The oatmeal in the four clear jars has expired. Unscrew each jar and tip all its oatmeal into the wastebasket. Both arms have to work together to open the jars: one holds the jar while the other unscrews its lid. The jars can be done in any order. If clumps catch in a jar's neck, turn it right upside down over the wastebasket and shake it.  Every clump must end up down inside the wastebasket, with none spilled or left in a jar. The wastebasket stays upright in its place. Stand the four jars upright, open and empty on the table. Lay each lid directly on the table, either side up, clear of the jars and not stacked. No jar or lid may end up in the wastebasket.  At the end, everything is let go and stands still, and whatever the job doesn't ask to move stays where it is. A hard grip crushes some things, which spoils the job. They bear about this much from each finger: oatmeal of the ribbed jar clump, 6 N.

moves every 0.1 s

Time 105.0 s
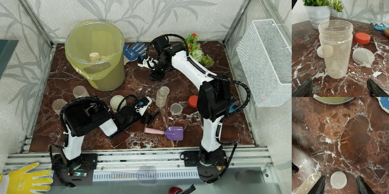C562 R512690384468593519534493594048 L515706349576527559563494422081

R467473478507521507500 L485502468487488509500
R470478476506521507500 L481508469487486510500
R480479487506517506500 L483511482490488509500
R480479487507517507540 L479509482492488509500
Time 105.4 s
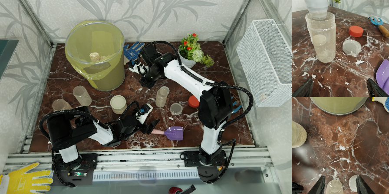C562 R502688374469592524546492588057 L513706337570538560568490427081

R478479485507518507540 L475508479493487510500
R474480477507519507528 L470505472494486510500
R478478484507515507507 L478502480496489507500
R479479484507515508500 L472503485498488508500
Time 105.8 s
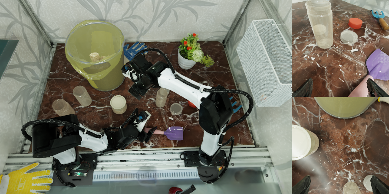C562 R495688365471591528555492583093 L509706328564545562573490433081

R480479483508517509500 L466505485499487509500
R477480477508519510500 L461502478500487510500
R480479482507515509500 L471500484501490507500
R478478483507515511500 L467499491502489508500
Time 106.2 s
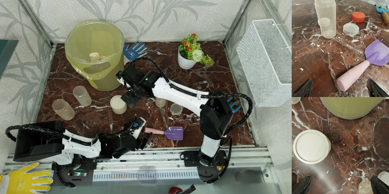C562 R488688356472590533564492577093 L502705320558549566577493437081

R478479484506516512500 L462500494503489509500
R475480478506517513500 L457497491505489509500
R478480481506513512500 L465497493504491507500
R479483484505512513500 L459497499505490508500
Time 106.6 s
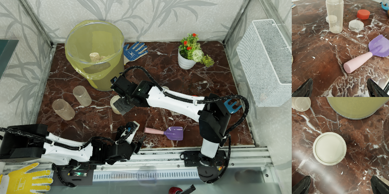C562 R481688347470588536571495571093 L494703315553549569581497441081

R481486489504512513500 L452496502506490509500
R483487493504511512500 L453494502507491508500
R485490500504509510500 L451493507506491508500
R488496507504507507500 L448496513505491510500
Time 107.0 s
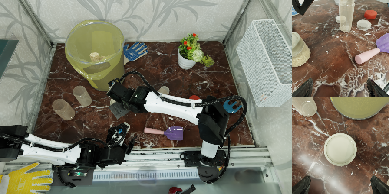C562 R477688344467586538575499566093 L484700314548548573584499445081

R493498511504506505500 L453498513504492510500
R495502511504505503500 L453500517502491510500
R495503511503504503500 L450503522500490512500
R496501510504504503500 L455505521499491512500
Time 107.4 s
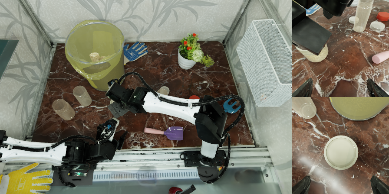C562 R476690344467586539576499565093 L472696319541548577588499453081

R496500508503504503500 L456504519497493511513
R497498507503503503500 L458505519496495511513
R498496507503503503500 L460505517496496511507
R498495507504503503500 L462501515498497510500
